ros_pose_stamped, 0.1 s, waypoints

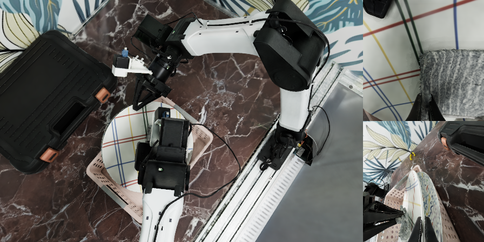R 374 -96 126, 1 94 -35, 73 -25 -64, 4. L 281 -26 93, 51 -6 -86, -73 -56 -39, 11. Camera 145 8 755, 17 -21 -96, -80 -60 -1
right_pose: {position: {x: 0.3741, y: -0.0955, z: 0.1261}, orientation: {x: -0.756, y: -0.325, z: -0.230, w: 0.520}}
right_gripper: {position: 0.0037}
left_pose: {position: {x: 0.2815, y: -0.0262, z: 0.0926}, orientation: {x: -0.849, y: 0.457, z: -0.246, w: 0.098}}
left_gripper: {position: 0.0106}

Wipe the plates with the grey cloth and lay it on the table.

right_pose: {position: {x: 0.3763, y: -0.0947, z: 0.1278}, orientation: {x: -0.748, y: -0.329, z: -0.237, w: 0.525}}
right_gripper: {position: 0.0000}
left_pose: {position: {x: 0.2879, y: -0.0415, z: 0.0895}, orientation: {x: -0.939, y: 0.214, z: -0.267, w: 0.029}}
left_gripper: {position: 0.0000}
